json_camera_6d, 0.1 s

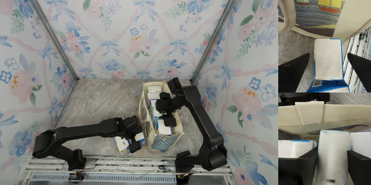R 117 120 682, -45 50 74, -5 -84 54, 41. L -15 261 727, 45 43 78, 33 73 -60, 85. Camera 867, 1 -63 -77
{"right": {"position": [0.117, 0.120, 0.682], "rotation": [-0.893, -0.202, -0.401, -0.053, -0.840, 0.540], "gripper": 0.041}, "left": {"position": [-0.015, 0.261, 0.727], "rotation": [0.827, -0.529, -0.191, 0.331, 0.732, -0.596], "gripper": 0.085}}

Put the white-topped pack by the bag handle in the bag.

{"right": {"position": [0.117, 0.120, 0.682], "rotation": [-0.893, -0.202, -0.401, -0.053, -0.840, 0.540], "gripper": 0.000}, "left": {"position": [-0.015, 0.271, 0.739], "rotation": [0.821, -0.542, -0.181, 0.350, 0.727, -0.590], "gripper": 0.085}}
